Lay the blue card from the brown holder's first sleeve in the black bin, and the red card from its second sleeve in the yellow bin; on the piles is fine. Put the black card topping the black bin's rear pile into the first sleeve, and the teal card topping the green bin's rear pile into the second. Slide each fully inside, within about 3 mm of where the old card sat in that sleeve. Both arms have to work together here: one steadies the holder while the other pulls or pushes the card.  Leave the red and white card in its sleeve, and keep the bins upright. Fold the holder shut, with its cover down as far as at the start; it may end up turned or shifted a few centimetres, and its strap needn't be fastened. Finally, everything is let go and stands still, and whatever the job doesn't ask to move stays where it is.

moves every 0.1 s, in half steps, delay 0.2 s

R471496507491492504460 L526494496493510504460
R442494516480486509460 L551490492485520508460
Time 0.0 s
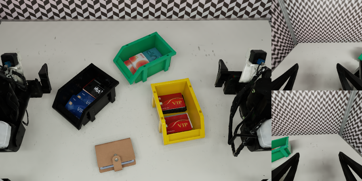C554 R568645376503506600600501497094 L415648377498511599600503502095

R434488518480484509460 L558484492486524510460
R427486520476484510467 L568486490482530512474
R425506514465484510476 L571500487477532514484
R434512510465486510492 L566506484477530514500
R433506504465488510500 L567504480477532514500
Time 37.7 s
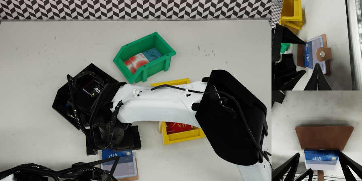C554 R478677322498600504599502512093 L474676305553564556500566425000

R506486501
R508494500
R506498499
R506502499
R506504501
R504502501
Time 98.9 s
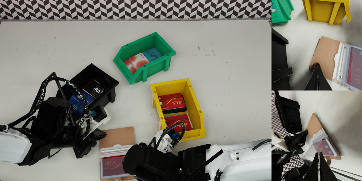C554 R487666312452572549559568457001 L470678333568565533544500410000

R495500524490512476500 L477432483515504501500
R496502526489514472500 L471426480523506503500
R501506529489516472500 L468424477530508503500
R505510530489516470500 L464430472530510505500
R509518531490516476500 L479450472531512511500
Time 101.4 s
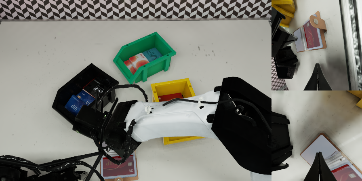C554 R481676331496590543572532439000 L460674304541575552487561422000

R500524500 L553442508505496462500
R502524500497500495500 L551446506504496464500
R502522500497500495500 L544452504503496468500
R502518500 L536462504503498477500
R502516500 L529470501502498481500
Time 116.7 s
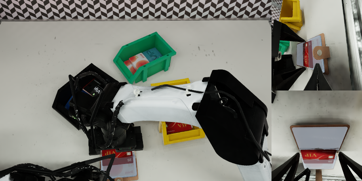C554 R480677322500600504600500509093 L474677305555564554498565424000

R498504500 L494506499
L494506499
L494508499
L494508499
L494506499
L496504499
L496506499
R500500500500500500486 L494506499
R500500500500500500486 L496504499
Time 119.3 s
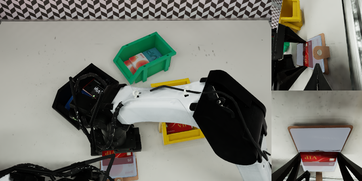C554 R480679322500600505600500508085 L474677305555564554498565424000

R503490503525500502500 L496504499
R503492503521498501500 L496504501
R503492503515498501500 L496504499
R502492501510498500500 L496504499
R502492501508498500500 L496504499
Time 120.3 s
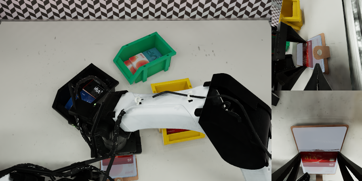C554 R480678322499599514600500508085 L473677305554564554498566424000

R502494501 L496504499
R502494501 L498504499
R502496501 L498504499
R502496501 L498504499
R502496501 L498504499
R502496501 L498504499
R502496501 L498504499
R502496501 L498504499
R502496501 L498504499
R502496501 L498504499
R502496501 L498504499
R502496501 L498504499
R502496501 L498504499
R502496500 L498504499
L498504499
L498504499
L498504499
L498504499
R500498502 L498504499
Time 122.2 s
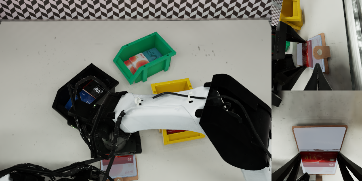C554 R480678322500599516600499508085 L473677305554564555498566425000

R499496504 L498504499
R498496507 L498504499
R496496509 L498504499
R493496514 L498506499
R491496521 L498506499
R489496523 L499506496
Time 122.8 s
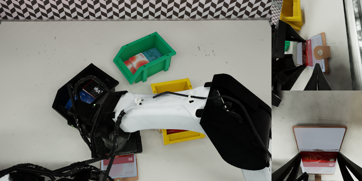C554 R480677323501599516600498509085 L473677305554564555499566425000

R488498528 L499506494
R485500522498502507500 L501506494
R480504519498502507500 L501506494
R476504520498502507500 L502504493
R475506514496502509500 L507500494
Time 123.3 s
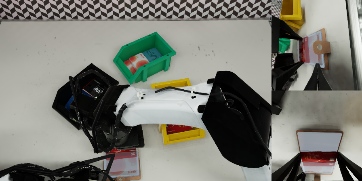C554 R482676326503598517599496509085 L472677306553564556498566425000

R473512509496500507500 L507500494
R473516507496502509500 L509500494
R473516507496502509500 L509500494
R473516507496502509500 L509500494
R473516507496502509500 L507500494
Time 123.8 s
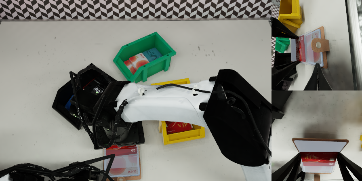C554 R482674328503598517599495509085 L472677306552565556498566425000

R475514506496502509500 L507500494
R476512504498502509500 L509500494
R480508501498502509500 L509498494
R483508498499500506500 L509498494
R483508498 L511498493
R485506499 L511498493
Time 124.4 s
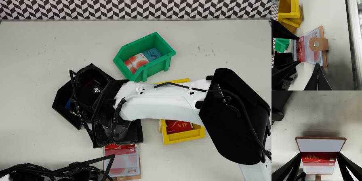C554 R481675328503599516600496509085 L472678306552565556498566425000

R486506501 L511498493497504497500
R486504501 L511498493497504497500
R488504501 L511498493497504497500
R490502500 L506484492497504497500
R494498499 L501470494497504497500
R494500501 L499462494
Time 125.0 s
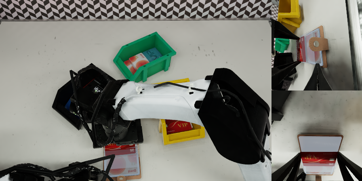C554 R481676328502599515600496509085 L472678306552565556497566425000

L507448496498502492500
R518502491497502495500 L531446501501500487500
R524502490496502491500 L552444504502500481500
R529502483495502489500 L567444504502500475500
R528502479497502488500 L576444506501500471500
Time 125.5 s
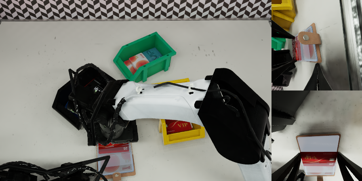C554 R477675330495598517600504509085 L465679304546571553490563423000

R524502482498500490500 L574442507503500468500
R522500478498500490500 L569442506502500467500
R519500477500500492500 L567440504502500467500
R519500475500500492500 L563442503502500467500
R521500474502500493500 L563442503502500467500
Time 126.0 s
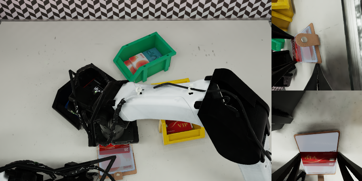C554 R477676329496599517600503508085 L466679305543573553488563423000

R519498477502500493500 L564442503502500467500
R519496477505500495500 L561444504503500468500
R518492481505500495500 L552450504503500470500
R516492482503498495500 L543458506504500474500
R517492484 L524474505504500483500
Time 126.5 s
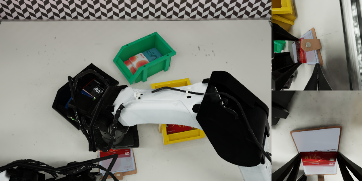C554 R478677327497598517600501508085 L470677304546572552490563423000

R517492484 L511488503502500491500
R517492484 L504494501
R519492483 L499500502
R517492486 L496502501
R515492492 L496504501
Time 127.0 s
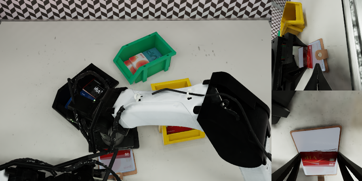C554 R478677326497598518600501508085 L475672305553566553497564423000

R514494497 L496504501
R514494497 L496504501
R514494497 L496504501
R510494500 L496504501
R506496501 L496504501
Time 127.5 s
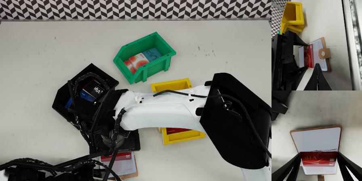C554 R479677325498598518600501508085 L475672305553566553497564423000

R501496504 L496504501
R499496504 L496504501
R497496505 L496504501
R497496505 L496504501
R497496505 L496504501
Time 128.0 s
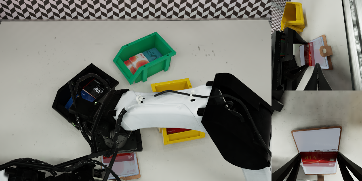C554 R480677324500598517600499508085 L475672305553566553496564424000

R497498505 L496504501
R497498503 L498504499
R497498503 L498504499
R497498503
R497498503
R497498503
R497498503
R497498503 L504506499
R497498503 L510512500
R497498503 L514516499
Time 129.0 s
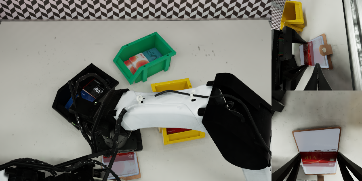C554 R480676324500598518600499508085 L474672305553566553496564424000

R497498503 L520514499
R497498503 L520510499501500494500
R497498503 L516510500502498491500
L510506498500500492500
L503512495
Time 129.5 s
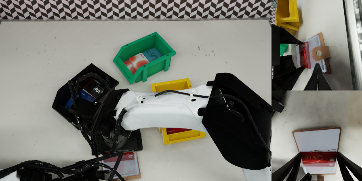C554 R480676324500598518600498508085 L476676305551567554495565424000

L501520494
L498522492
L496528491495502503500
L491534488496502507500
L488538486494504510500
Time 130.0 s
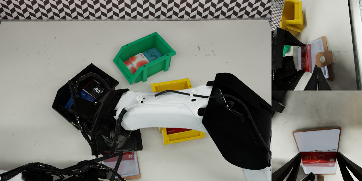C554 R480676324500598518600498508085 L478676307554562557500567426000

L484538485492504510500
L480538484491506513500
L478538485489506515500
L478538485490506517500
L479538482490506517500
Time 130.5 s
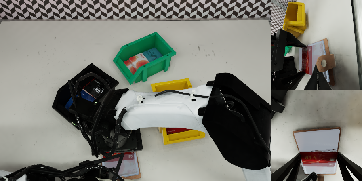C554 R480676324500598518600498508085 L479676307555559559504568427000

L479538480490508517500
L479538482490506517500
L478538485490506517500
L478538485490506517500
L479538482490506517500
L479538482490508517500
R498502500502498501500 L479538482490506517500
R498502500506494501500 L479538482490506517500
R500504500508490500500 L479538482490508517500
R502504500511488502500 L479538482490506517500
R504504499510490500500 L479538482490508517500
R508504498508492500500 L479538482489508515500
R508504498508494498500 L479538482489506515500
R510504498508494498500 L479538482489508515500
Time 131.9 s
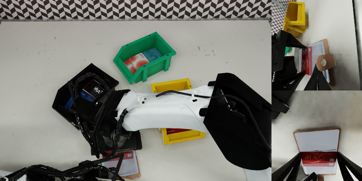C554 R479676325498598520599500512085 L479676307555559559504569427000

R510504498505496497500 L479538482490508517500
R510504498505496497500 L479536482490508517500
R510504498503498495500 L479536482490508517500
R510504498 L479536482490508517500
R510504498 L479536482490508517500
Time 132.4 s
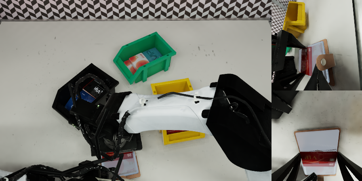C554 R479676325496597523599501513085 L479676307555559559504569427000

R510504498 L479536482490508517500
R508504498 L479536482490508517500
R508504498 L479536482490508517500
R508504498 L479536482490508517500
R508504498 L479536482490508517500
R508504498 L479536482490508517500
R508504498 L479536482490508517500
R506504499 L479536482490508517500
R506504499 L479536482490508517500
R506504499 L479536482490508517500
R506504499 L479536482490508517500
R506504499 L479536482490508517500
R506504499 L479536482490508517500
R506504499 L479536482490508517500
R506504499 L481536482490508517500
R506504499 L479536482490508517500
R504502501 L479536482490508517500
R503502503 L479536482490508517500
R501500504 L479536482490508517500
R499498506 L479536482490508517500
R497498511 L479536482490508517500
R496496515 L479538482490508517500
R490496519 L479538482490508517500
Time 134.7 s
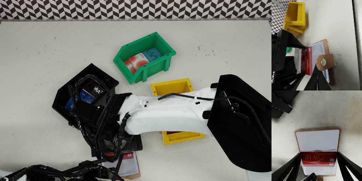C554 R479676325496597524599500514085 L479676307555559559504568427000

R487494524 L477538483490506517500
R486494528 L477538483490506517500
R485492530 L477538483490506517500
R484492535 L476538485490506519500
R480492538503502505500 L476538485490506519500
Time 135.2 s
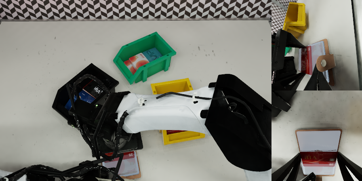C554 R480676325499597522599497516085 L479676307556559558505568427000

R480492536504502507500 L476538485490506519500
R480492529504502507500 L477538483490508519500
R481494523504502507500 L477538483490508519500
R480494521504502507500 L477538483492506518500
R480494521504502507500 L477538483490506519500
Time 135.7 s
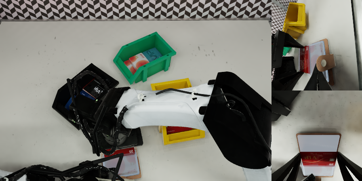C554 R480676327500598522599497516085 L479676307556559558505568427000

R480494521504502507500 L476538485490506519500
R480494519504504507500 L476538485490506519500
R481496515504502507500 L478538485492506518500
R483498506501502506500 L478538485492508518500
R487502497 L476536485492506518500
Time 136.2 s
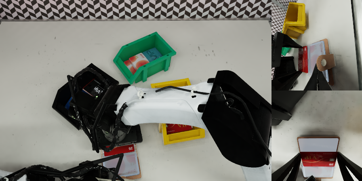C554 R480675330499597523599497515085 L479676307556559558505568427000

R490506494 L478536485492506518500
R492506494 L476536485492506518500
R495506495 L476536485492506518500
R497504495 L476536485492506518500
R497502495 L476536485492506518500
